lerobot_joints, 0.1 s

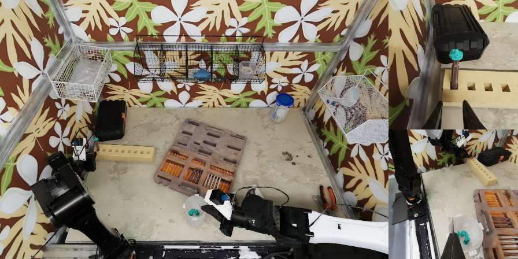R joints 76 57 40 -8 7 3, 101 28 228, 32 85 -41, 93 -36 -1, 2. L joints 43 103 47 21 37 23, 389 520 79, 88 -3 -48, -2 -100 3, 24. Camera -116 60 885, 63 0 -78, 0 -100 0
{"right_j1.pos": 75.8, "right_j2.pos": 56.6, "right_j3.pos": 40.3, "right_j4.pos": -7.5, "right_j5.pos": 7.3, "right_j6.pos": 3.0, "right_grip.pos": 2, "left_j1.pos": 42.6, "left_j2.pos": 103.1, "left_j3.pos": 47.0, "left_j4.pos": 21.1, "left_j5.pos": 36.8, "left_j6.pos": 22.6, "left_grip.pos": 25}

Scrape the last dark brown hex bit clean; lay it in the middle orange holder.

{"right_j1.pos": 75.8, "right_j2.pos": 56.6, "right_j3.pos": 40.3, "right_j4.pos": -7.5, "right_j5.pos": 7.3, "right_j6.pos": 3.0, "right_grip.pos": 0, "left_j1.pos": 42.4, "left_j2.pos": 103.1, "left_j3.pos": 46.9, "left_j4.pos": 24.0, "left_j5.pos": 39.3, "left_j6.pos": 22.8, "left_grip.pos": 26}
